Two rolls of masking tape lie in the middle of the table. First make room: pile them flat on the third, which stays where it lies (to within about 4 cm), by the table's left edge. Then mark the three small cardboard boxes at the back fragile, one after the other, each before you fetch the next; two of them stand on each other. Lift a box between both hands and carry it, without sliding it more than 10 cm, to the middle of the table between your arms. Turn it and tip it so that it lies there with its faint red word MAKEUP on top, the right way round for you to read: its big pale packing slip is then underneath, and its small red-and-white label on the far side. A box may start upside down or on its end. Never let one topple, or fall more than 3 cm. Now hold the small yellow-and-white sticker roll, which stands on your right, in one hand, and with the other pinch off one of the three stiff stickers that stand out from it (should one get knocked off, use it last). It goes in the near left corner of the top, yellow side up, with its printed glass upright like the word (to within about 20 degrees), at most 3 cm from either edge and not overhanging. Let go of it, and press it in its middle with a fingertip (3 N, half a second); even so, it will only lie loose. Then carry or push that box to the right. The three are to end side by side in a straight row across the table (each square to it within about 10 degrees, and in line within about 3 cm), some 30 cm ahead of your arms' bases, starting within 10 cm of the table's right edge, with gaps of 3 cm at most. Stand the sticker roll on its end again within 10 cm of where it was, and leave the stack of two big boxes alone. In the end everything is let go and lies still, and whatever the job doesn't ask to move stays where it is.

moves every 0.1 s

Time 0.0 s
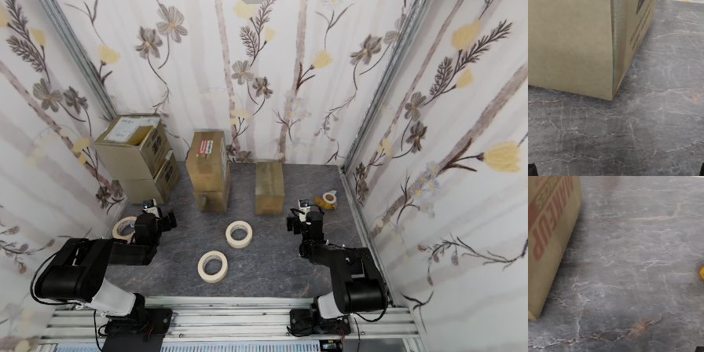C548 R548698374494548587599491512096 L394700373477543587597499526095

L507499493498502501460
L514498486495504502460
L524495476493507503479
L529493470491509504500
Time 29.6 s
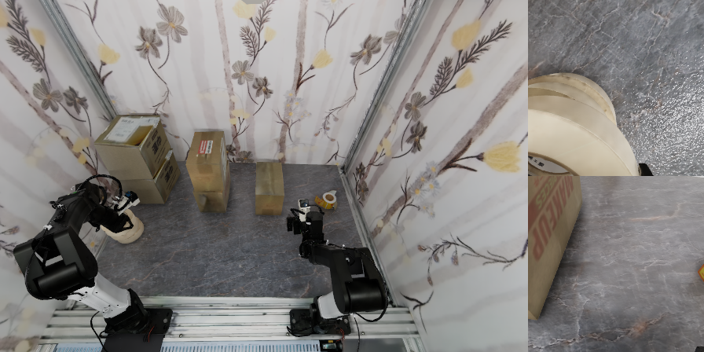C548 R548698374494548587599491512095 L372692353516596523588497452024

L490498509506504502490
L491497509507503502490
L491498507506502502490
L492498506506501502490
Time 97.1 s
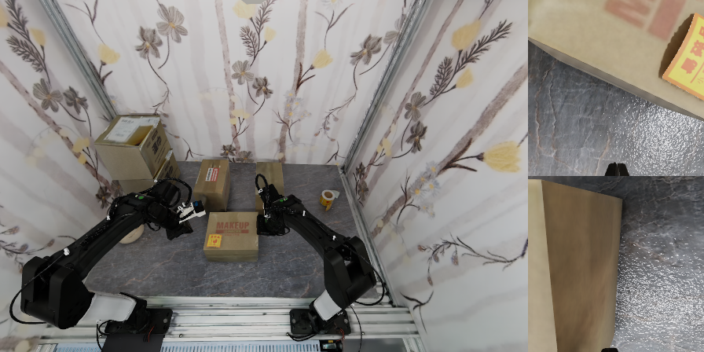C548 R507689346475596511597525506000 L438682342542590511542492410000

R501495501 L514519509512528481500
R501494502 L516520508511526483500
R501494502 L517521506509524484500
R501493502 L516518504508521485500
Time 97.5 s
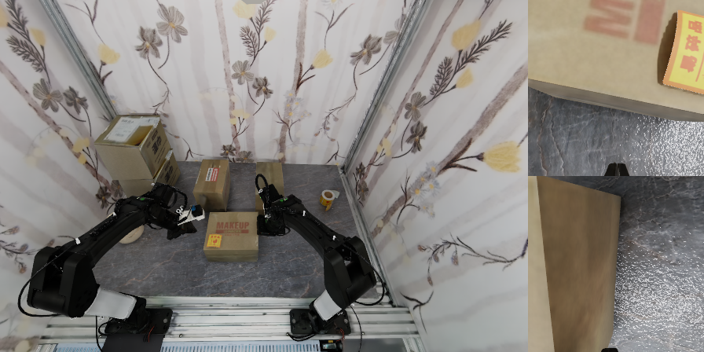C548 R507689346475596511597524507000 L440688345556582508520496402000

R501493503 L515515503507519487500
R501493503 L513513501506516489500
R501492503 L511512499504513490500
R496502505503502501500 L512518498501509492500
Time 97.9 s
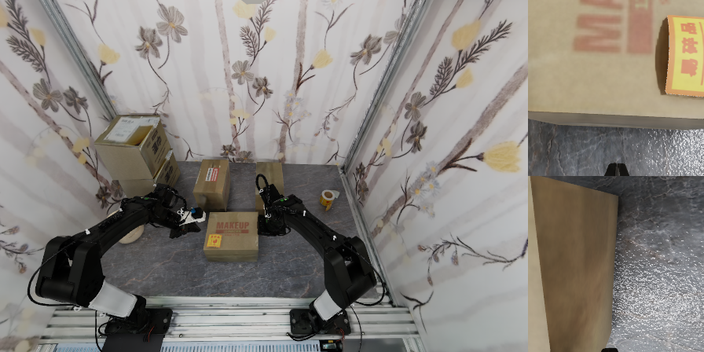C548 R508689346475596510597524506000 L443690347564577506507501400000

R490512507503502500500 L515524498499505495500
R484518509502503500500 L519524498498503496500
R479522508501502501500 L522519499499502496500
R470513507501500505500 L528505498500504493500
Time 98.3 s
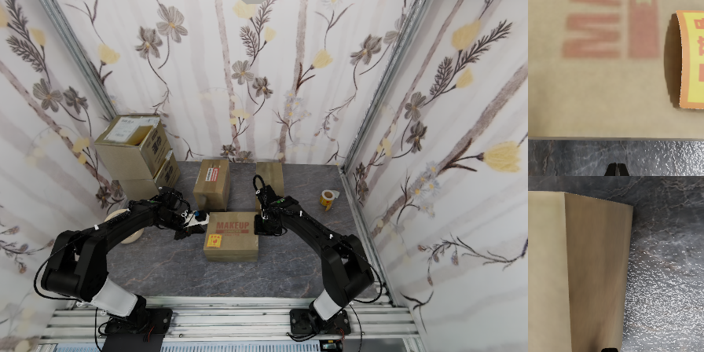C548 R504691347473595513596526507000 L446695348566575505504503400000

R463503506501498510500 L531495497500505490500
R466496505501498510500 L527493496499504490500
R464492503501496513500 L527490493498506488500
R458487500501493516500 L530485490498508486500
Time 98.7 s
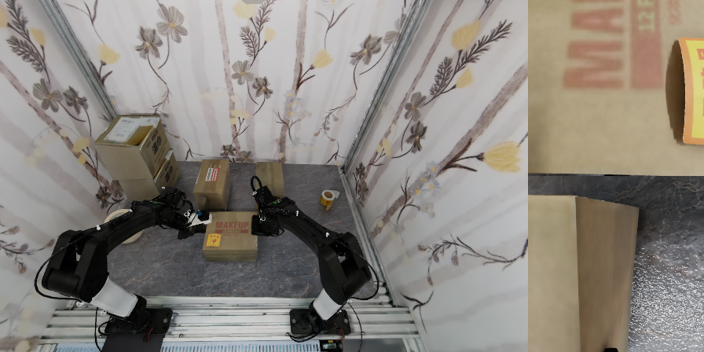C548 R502692347473595513596526506000 L449694349567574506505504400000

R460479498501493516500 L529477489499508487500
R462470497501492516500 L529469488499508487500
R466463495501491516500 L532461491499507487500
R470459494501491517500 L535454495501507487500
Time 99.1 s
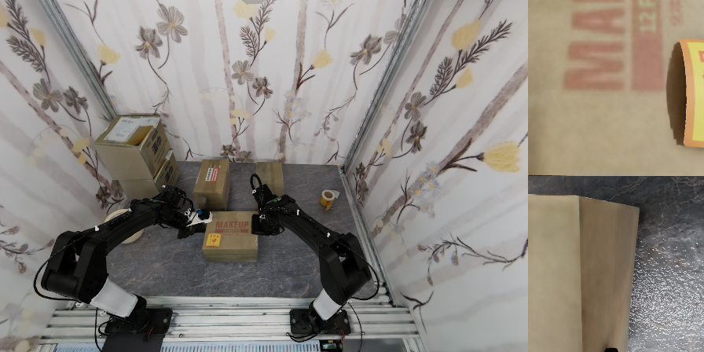C548 R503689346474596511597525506000 L450691348567574504505501400000

R482466494501490517500 L547462500503507486500
R492475494501490517500 L558472503504507486500
R497481496501490518500 L565479501504507485500
R498487497501490518500 L566480504504507485500
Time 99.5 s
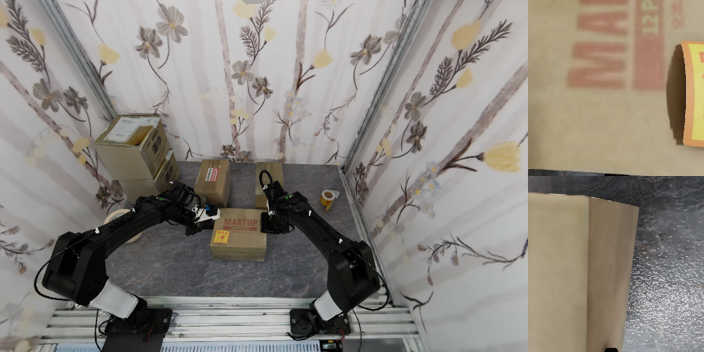C548 R512685346475596511597525505000 L459686349569573505504503400000

R499489497501489518500 L567481505504506485500
R500490497501489518500 L568480506505506485500
R502490496501489517500 L571480504505506485500
R504490496501489517500 L572479504505506485500
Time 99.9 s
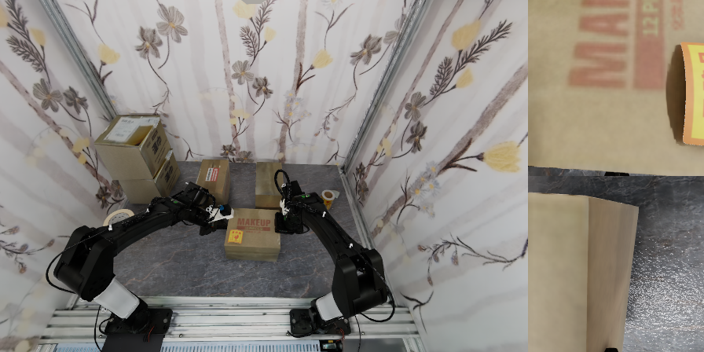C548 R525685346475596511597524504000 L472687349570571504504502400000

R505490498501489518500 L574478503505506485500
R505490500501489518500 L575477502506506484500
R492491499501489518500 L562477501506506485500
R492491500501489518500 L562477501506506485500
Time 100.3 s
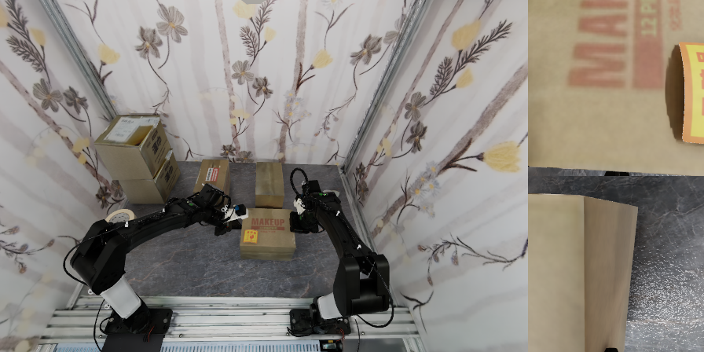C548 R538685347476596511597524504000 L485687350572569504504501400000

R495492501500490518500 L566476500506506484500
R490491500500491518500 L560476500507507485500
R493492500500491518500 L564476498507507484500
R496493500499491518500 L566475498507507484500
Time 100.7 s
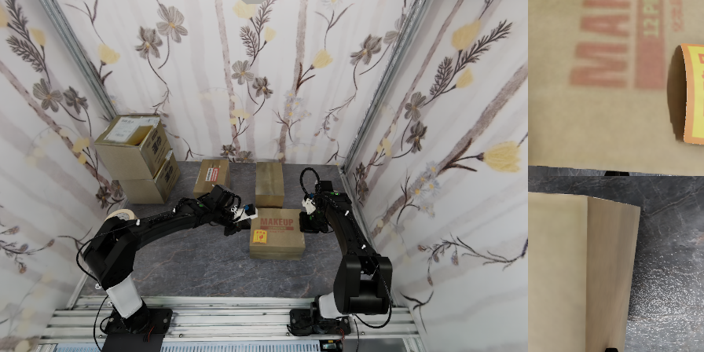C548 R547685347476596512597524505000 L494687350573568504505500400000

R490493500499492519500 L561474498507507484500
R493494500499492518500 L564475496507507484500
R496494498498492518500 L567475496506507484500
R492494497498493519500 L562474497507507484500
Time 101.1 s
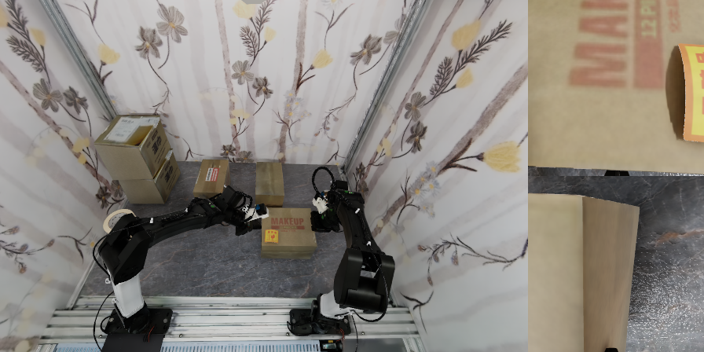C548 R558684348476596513597523505000 L505688351575567503504500400000

R495495496498493518500 L565475495507507484500
R497496495497493519500 L566475494507506484500
R493496495497494518500 L563474495507506484500
R496497495496494518500 L565476493506506485500
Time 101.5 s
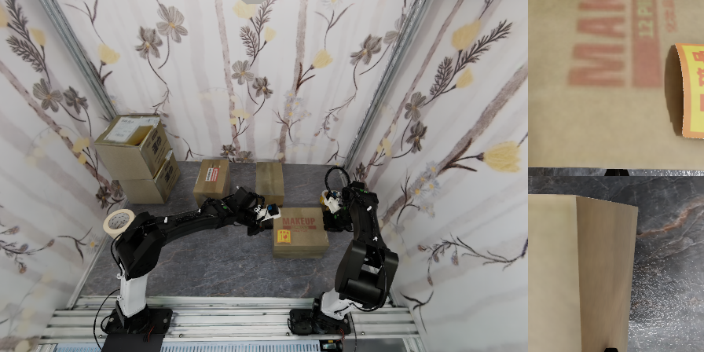C548 R568684349476596514597523505000 L515688351576565503504499400000

R498497493496494518500 L566478492505506485500
R494497493495495518500 L561477492506506485500
R495498492495495518500 L562480488505506486500
R497499492495495519500 L562482487504506487500
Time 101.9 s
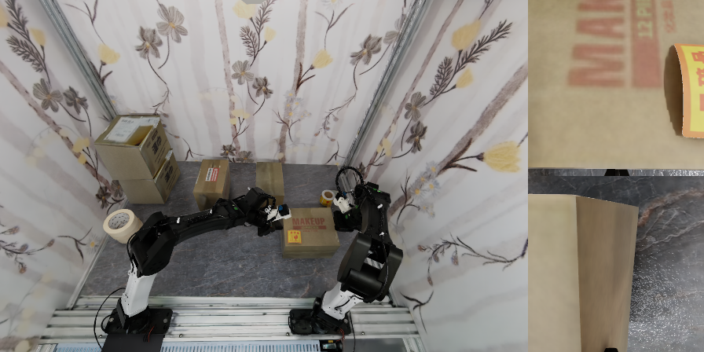C548 R579684349477596514597523506000 L526688351577564502504499400000

R504499494495496518500 L569481488504506486500
R505500495495496518500 L570482487504506486500
R501508497496496518500 L565486487505506485500
R499516499497497517500 L563490487506507484500
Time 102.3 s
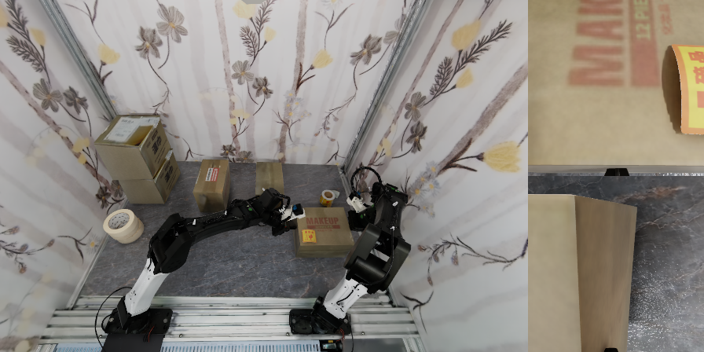C548 R592685350477596514597523505000 L539689351579561502503499400000

R486525497497498517500 L549503486506507486500
R478530499497499516500 L538511487506507487500
R472527498497499515500 L528506487506506487500
R472524496496499515500 L524501488506506487500
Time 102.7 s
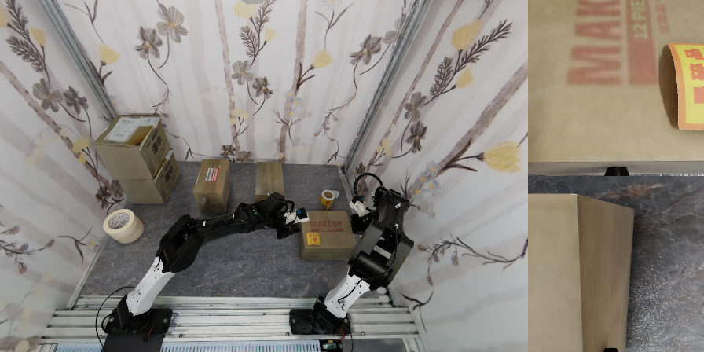C548 R596692351478596515597522505000 L543695352580560502502500400000

R481516495496499513500 L517495489505506489500
R490512495495499510500 L509493491504505491500
R502508497496500504500 L499500491502504496500
R513504500498501498500 L489507492499503500500
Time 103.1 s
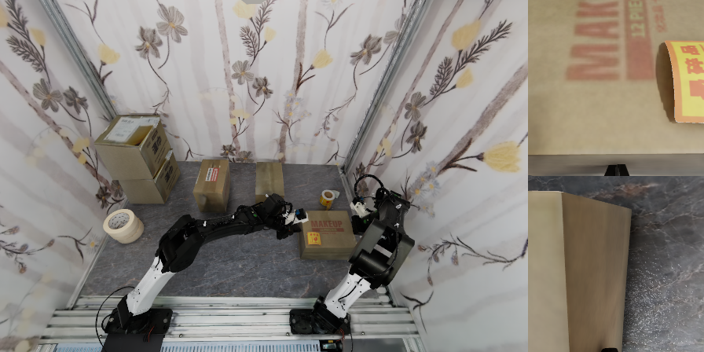C548 R597693351477596515597522506000 L543696351582557501501501400000

R514500501499502495500 L485503492
R513499501499502494500 L485493493500502500500
R508495499499501495500 L490484497
R504490498499501497500 L494480500502500497500
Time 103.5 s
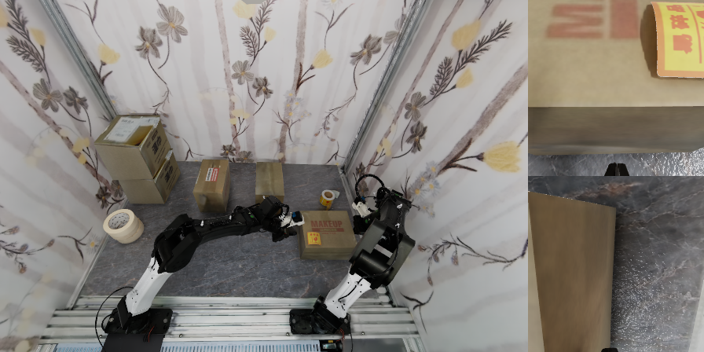C548 R600693351482597515598518505000 L539697350580560500501499400000

R503478499500501497500 L498484499502501497500
R501470499 L499492497
R499468498501501498500 L499497497
R497476495 L499497497
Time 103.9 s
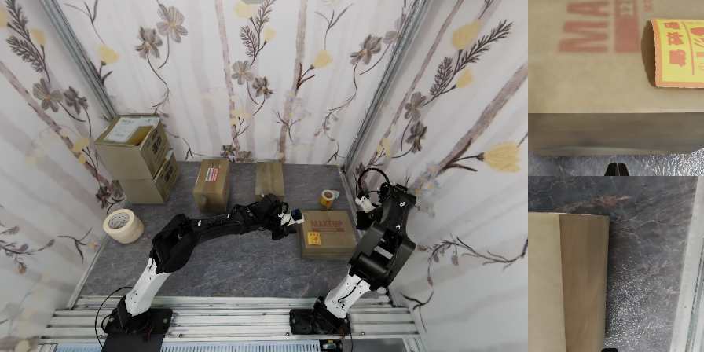C548 R602685352486597518599514506000 L539695350581559500501499400000

R495482493 L500496497
R496485494498501501500 L500496497
R497486496 L501495499502501498500
R498487496 L502494500502500498500
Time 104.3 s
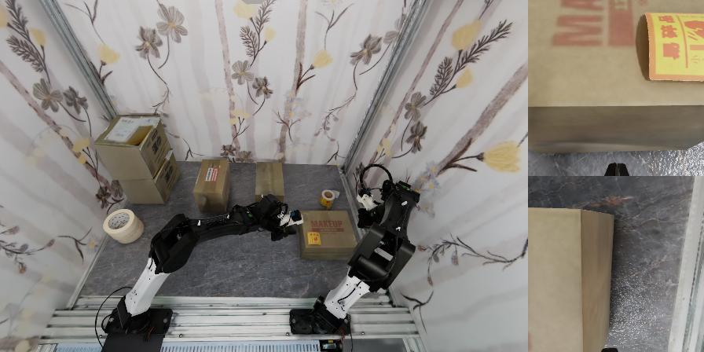C548 R601681351486597518599514506000 L538695349580559500500499400000

R498488496499501500500 L502495500
R498488496 L502497500
R498488497
R498487497
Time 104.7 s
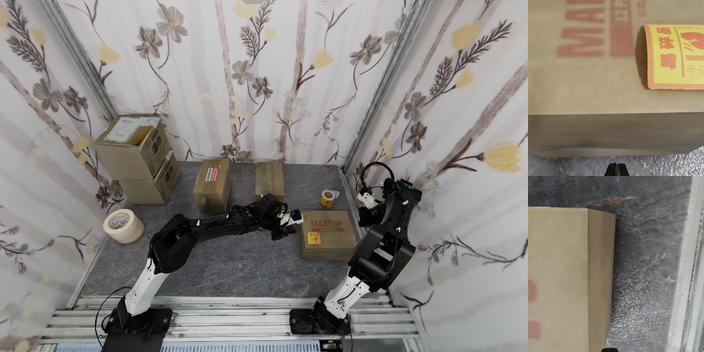C548 R601678351486597518599513506000 L538694350581558500500500400000

R498490497
R498494497
R498496497
R498497498
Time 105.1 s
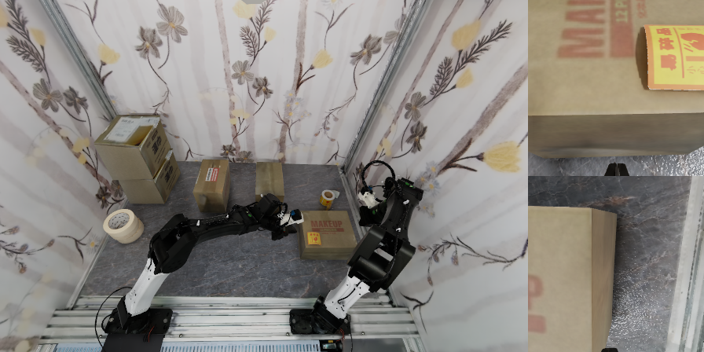C548 R601677351486597517599514506000 L538694350582558500500500400000

R499497498
R499497498
R499497499
R499497499
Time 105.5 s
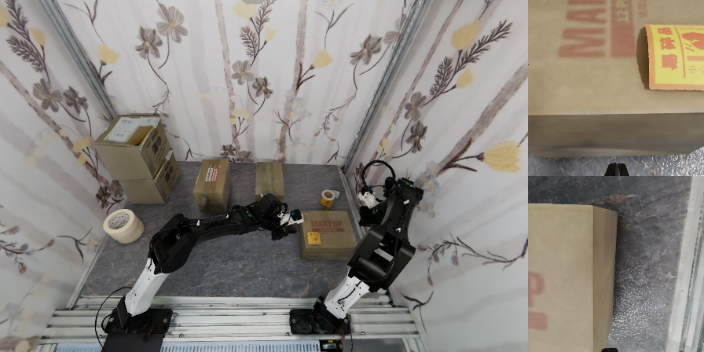C548 R601676350486598517599514506000 L538694350581558501501500400000

R500498499
hold
hold
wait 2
R500498509503500497500 L502509500500500498540
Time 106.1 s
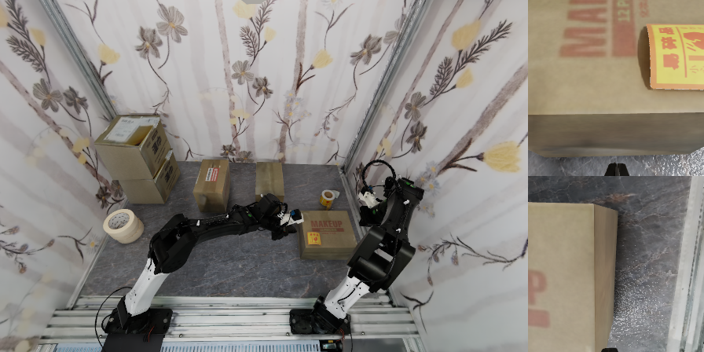C548 R601676350486598517599514505000 L538694350582558501501501400007

R500495517504500495500 L503516501500500495540
R501490530508500493500 L509521501500500494540
R501487541510500491500 L516522501499499493531
R503487547512500490500 L525518501499500495523
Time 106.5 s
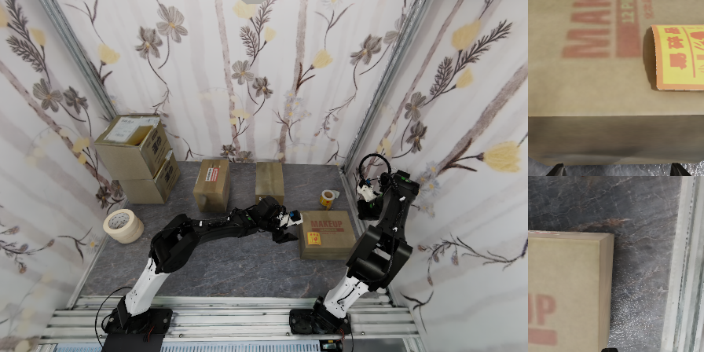C548 R600671357492597523600506506000 L540696351585553503502502400065

R504491546511501490500 L527520501498500498508
R505498535507502493500 L524516499
R506502532505502494500 L525510498
R507505530504502495500 L523511498
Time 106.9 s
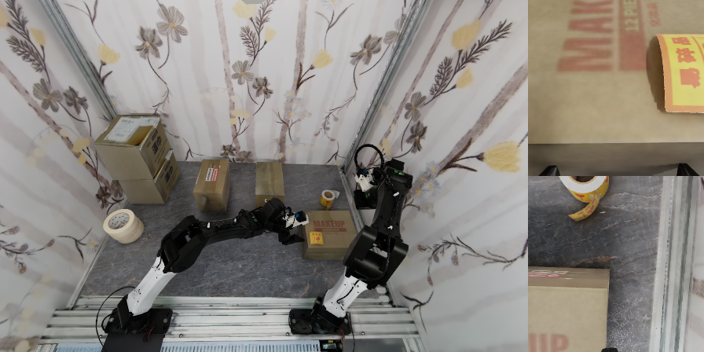C548 R599666366500595532600498506000 L547697351586550503502503400069

R507506529504501496500 L522514499
R505508526504501496500 L519519497497501503500
R505507523503500497500 L515521497496501503500
R505508521503500497500 L513521497496501503500
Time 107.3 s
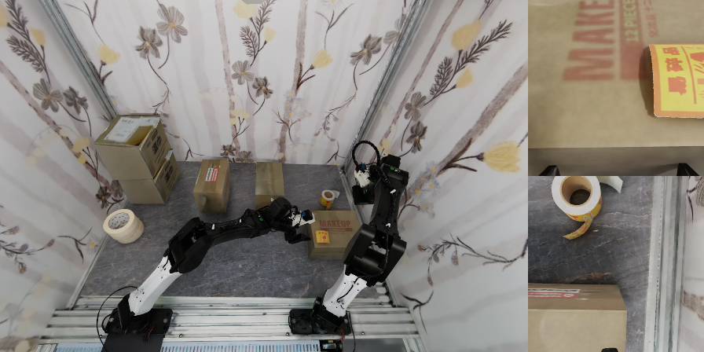C548 R600665371504593535600494505000 L553696352587549503501503400069

R505508520502500497500 L512521496496500504500
R505509517 L509521495497501504500
R504509517 L510521495497501504500
R504509517502500498500 L510521495497501503500
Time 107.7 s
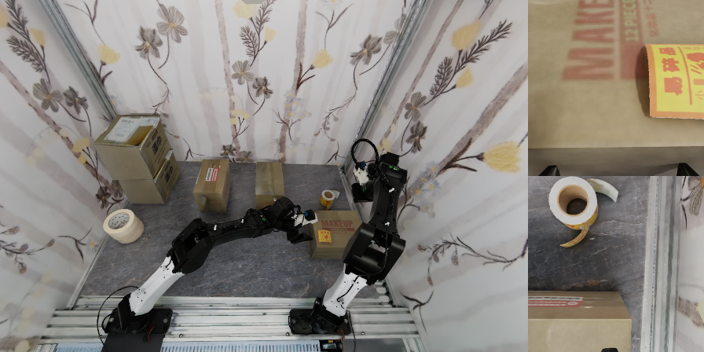C548 R600664373506593537600492505000 L555696352587550503501503400069

R504509518 L512521496497501503500
R504510516 L509522495497500503500
R504511514 L507521495497500503500
R504511513 L504521495497500503500
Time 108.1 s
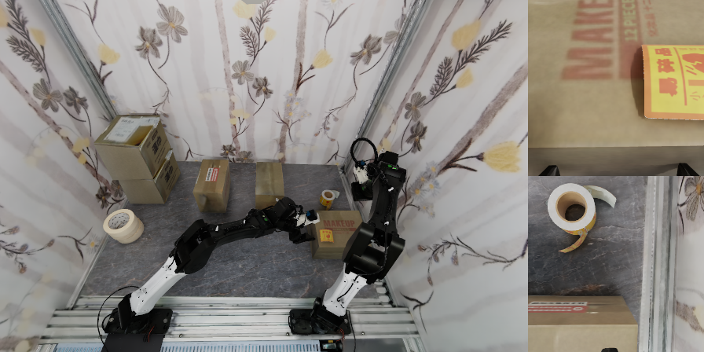C548 R600664375507592538599491505000 L557696352587549503501503400069

R504511512 L504521496497501503500
R504511512 L504521496497501503500
R503511512 L504521496497501503500
R503510510 L502519495497501503500
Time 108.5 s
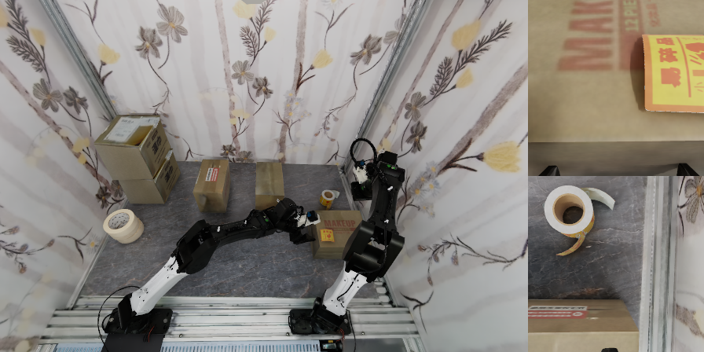C548 R601666376507592538599491505000 L557699352586550502501502400069

R502506506 L501514495498501503500
R501501503 L500504498
L500497501
L500494502
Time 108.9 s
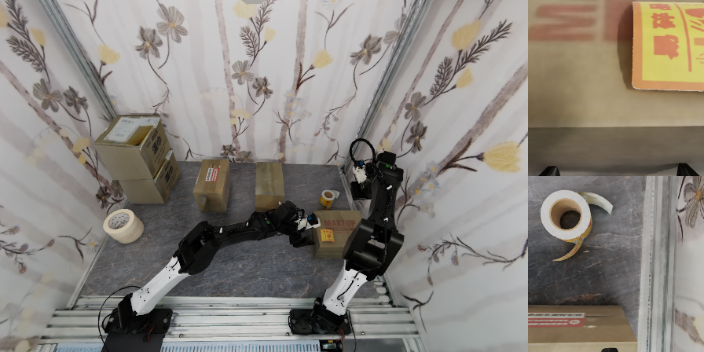C548 R601667378507592538599490505000 L557702350585553500501500400069

L500495502
L500496502
L500496502
L500496502
L501496501
L501496500
L501497500
hold
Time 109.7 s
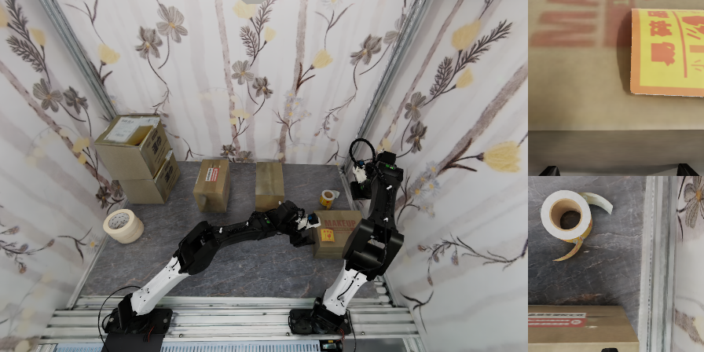C548 R601667378507592538599490505000 L558701350585552500501500400069

hold
R495502501500500502500 L491496500500500499489
R491503503500499503500 L483492500500500499489
R484504505500498505500 L471485501500499501494
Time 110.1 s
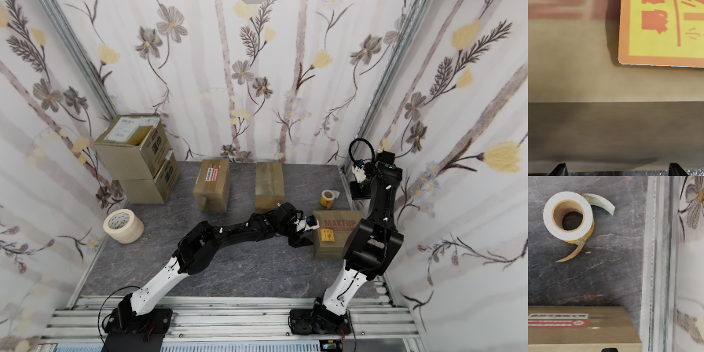C548 R600667378507592538599490505000 L555705348584554499500498400059

R480505507501497507500 L464469507502498501500
R483505506501498506500 L473460511504498498500
R482507506501498507500 L473455514505497499500
R480509507500498508500 L470461513504497502500
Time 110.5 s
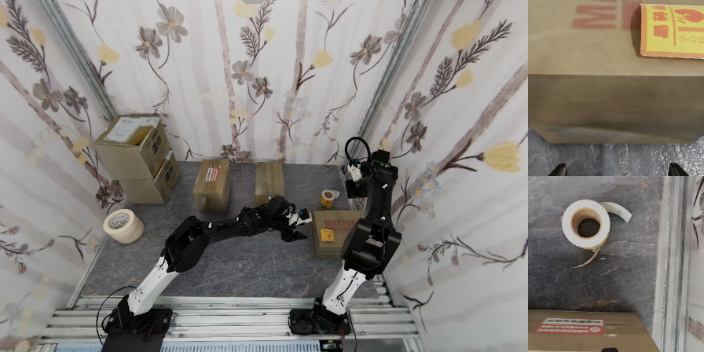C548 R596667380503592539600494507000 L548695352585553502503500400058

R478510508501497509500 L465472510502497505500
R475510510501497510500 L461473513501496507500
R474511511501497511500 L459472515501495508500
R473511512501497512500 L459471514501495509500
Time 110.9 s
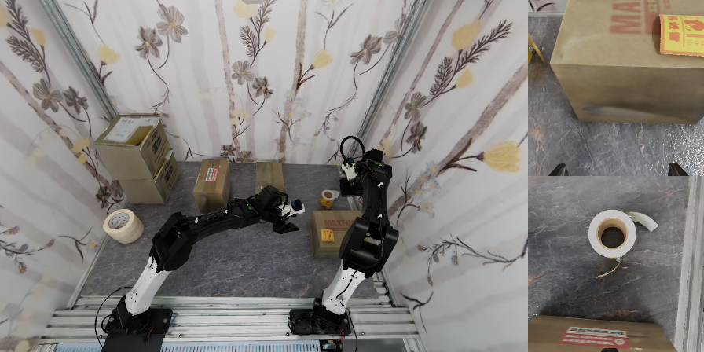C548 R589668383496591540600500509000 L538687357582557506506501400058

R471512512501497512500 L459471513502495510500
R470512512501496512500 L459469514503495510500
R470511512501496512500 L460467515503495509500
R470511513501496513500 L458466516504496509500
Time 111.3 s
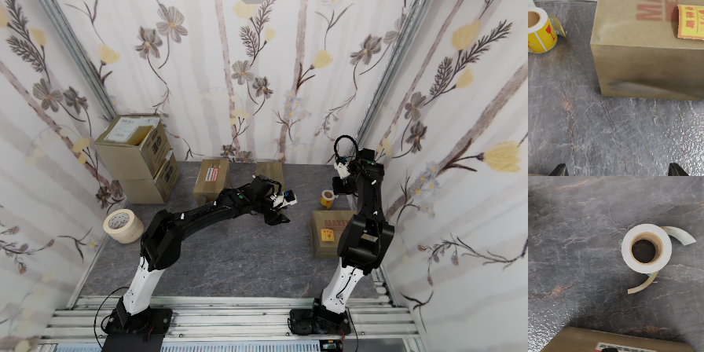C548 R581670387487590541599509513000 L529679362577563510510503401058

R469511513501497513500 L456466517504496509500
R470510512501497513500 L456468516505497509500
R469510512502496513500 L454471514505498509500
R469510512502496513500 L453473513505499510500
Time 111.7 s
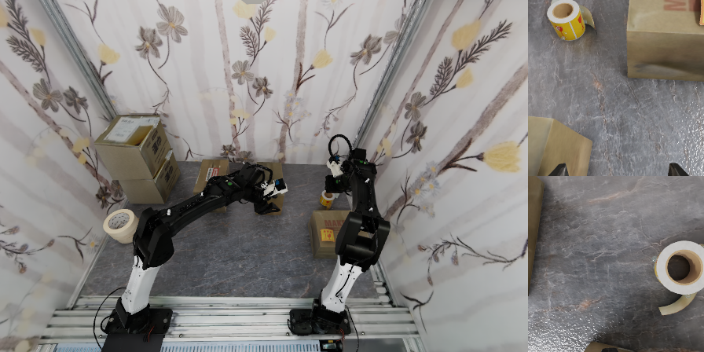C548 R573672390477588542597518516000 L518671369573567514513507401058

R470510512501496513500 L453475512505500510500
R470510513501496512500 L452475512506501510500
R470510513501496512500 L450478510506502510500
R471508512502497512500 L451479509506503510500
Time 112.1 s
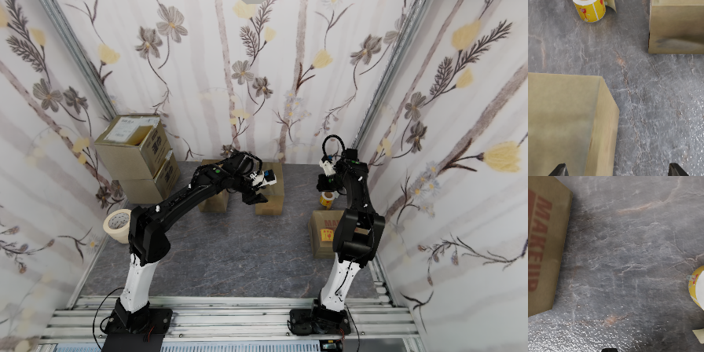C548 R565675394468585541595526519000 L506665376568571518512513402058

R472507511502497512500 L450480509507504509500
R473507510502497512500 L450481508508506509500
R474508511501497511500 L451484507507506509500
R474509510501496511500 L453487509508507509500
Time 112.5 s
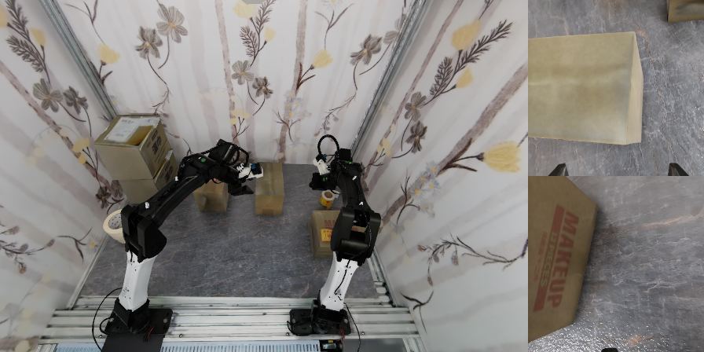C548 R558676397461582542592533522000 L492660383564574522508522403058

R474509510501496510500 L457490512509508508500
R478508508501497510500 L463497510507508507500
R480507507501497509500 L473507511506507506500
R482507506500498508500 L484516511505506505500
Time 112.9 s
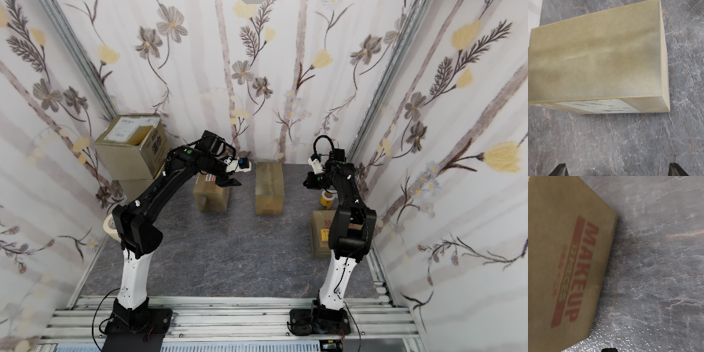C548 R552678400455579542589538524000 L481656389562574528502534406058

R483507506500498508500 L491521511504506503500
R485507504500497507500 L494523511503505503500
R487506503500497506500 L497525511501503502500
R489506503500498506500 L499523509501502501500
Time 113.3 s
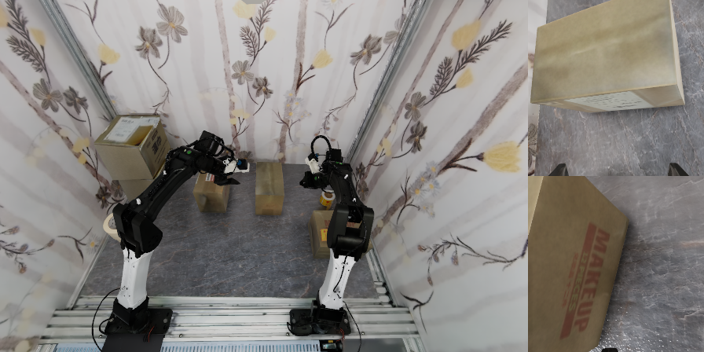C548 R549678401452577542588541525000 L480658392562573530498539408058

R490506502500498505500 L501523507
R490506502500498505500 L501522506499501500500
R490507502500498505500 L501518506500501500500
R490508501499498505500 L501520505
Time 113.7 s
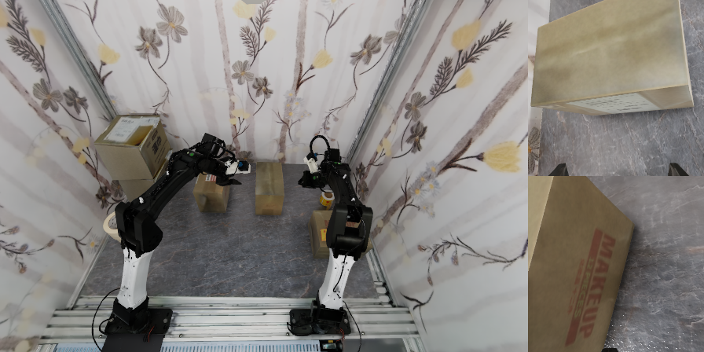C548 R547678402451576543587542526000 L481661394563571531498541409058

R491508501499498505500 L500518504499501500500
R493507500499498504500 L499517503
R494506500500498504500 L498517501497500501500
R495505499500498504500 L498515500497500502500
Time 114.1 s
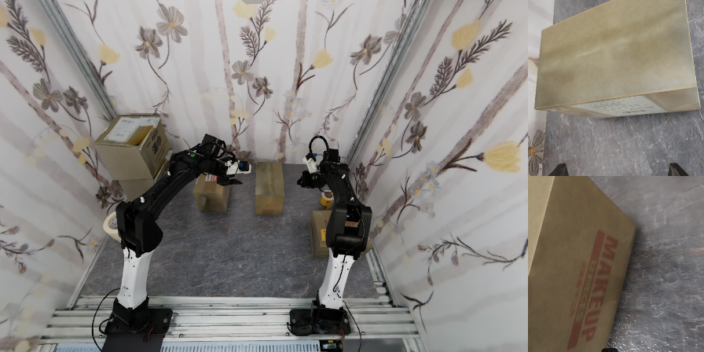C548 R546679403450576543587543526000 L482662395564570532498543410058

R495505499500498504500 L497516499497500502500
R495505499499498504500 L497516498496500502500
R496504499499498503500 L497516498496500502500
R498503499 L497513499497500502500
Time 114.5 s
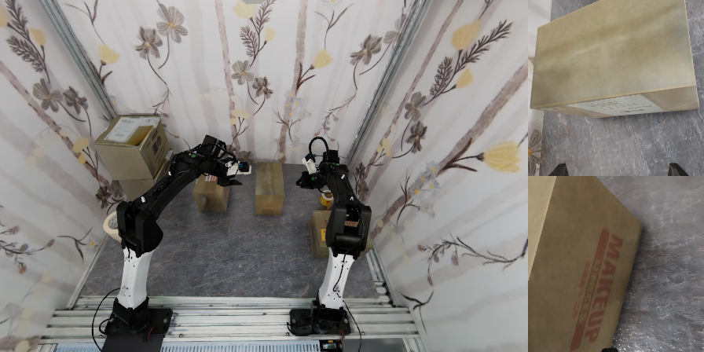C548 R545680403447574541585545527000 L482663395563571531498542409058

L497510499497500501500
L498507499
L498504499
L499502499
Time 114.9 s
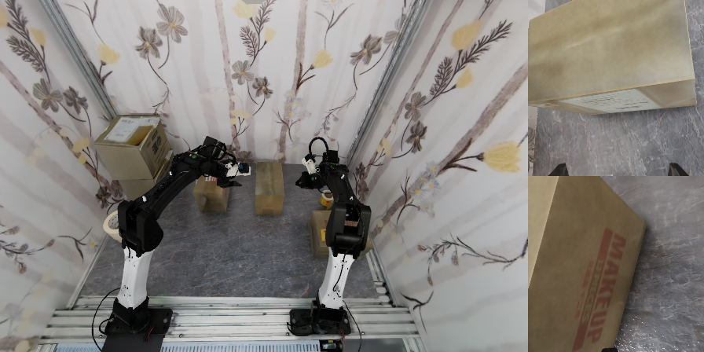C548 R544680403446574541584546527000 L481666395563572530497541409058

hold
hold
hold
R498502501 L502500497500498503500
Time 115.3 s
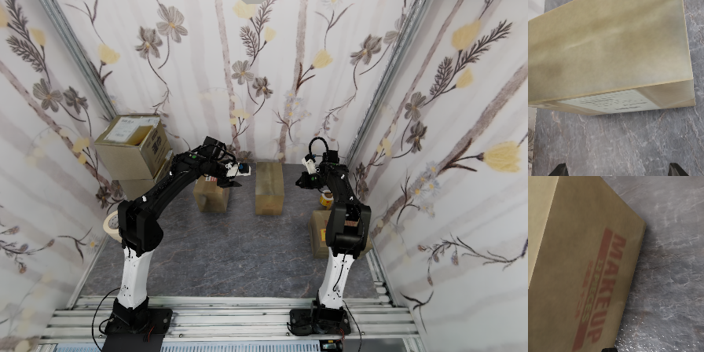C548 R544680403446574541584546527000 L482666395563572530497540409058

R495503502 L505499495500496506500
R492505504500500501500 L510502499501493511500
R488506506 L513503505503490514500
R486507506 L516512514505493509500
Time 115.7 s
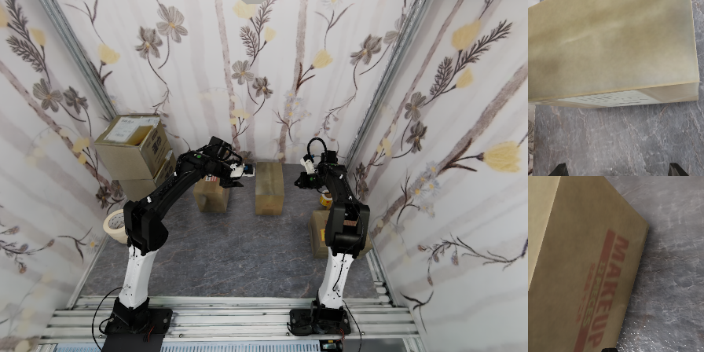C548 R543682403446574541584546528000 L484667396556576533497541409058

R487506506500500502500 L512524520505495504500
R490504506 L506527523505496500500
R491504506 L506529527507499494500
R490504506 L508527528509501489500
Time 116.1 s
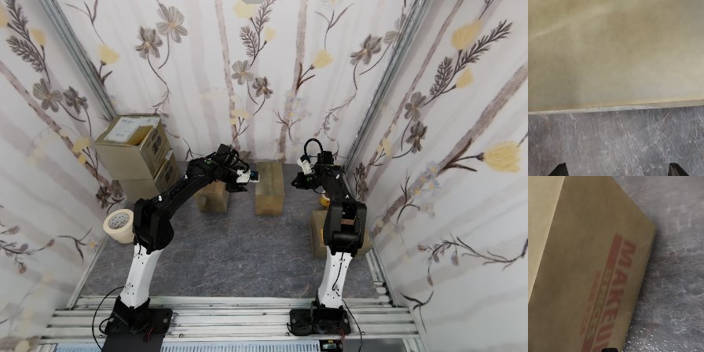C548 R540683404445573540583547529000 L487679399554577533496541409058

R488504506500500502500 L510520527510503486500
R489504506 L512511525511504485500
R490505506 L516502522511504486500
R490505507 L517499518510504488500
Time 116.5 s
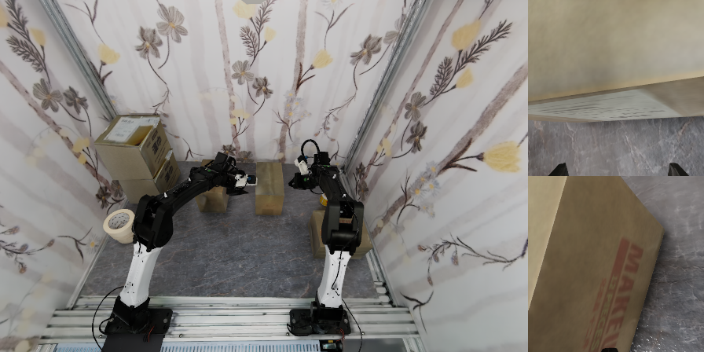C548 R537685405444573540583548529000 L488689404563570534499545411058

R486512510500502501500 L521500516507502491500
R483520512499503500500 L523504515505499494500
R477514509500502501500 L527502509503500496500
R475503506501500502500 L531494505503501495500
